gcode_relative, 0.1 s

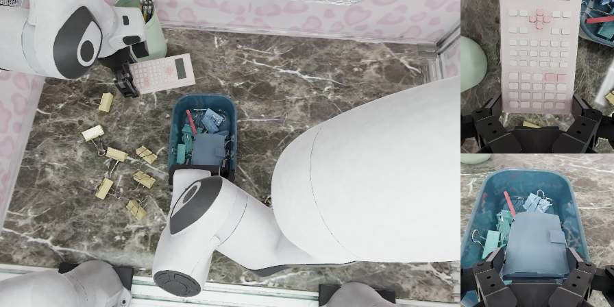R 310 66 76, 71 0 -71, 4 -100 4, 74. L 505 265 108, 2 -5 -100, -95 -31 0, 80. Camera 147 -3 754, 28 2 -96, 8 -100 0

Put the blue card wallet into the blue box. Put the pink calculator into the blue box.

T1 G91 G1 X0.6 Y0.4 Z0.0 A0.0 B0.0 C0.0 S34.5
T2 G91 G1 X0.0 Y0.0 Z0.0 A0.0 B0.0 C0.0 S40.1
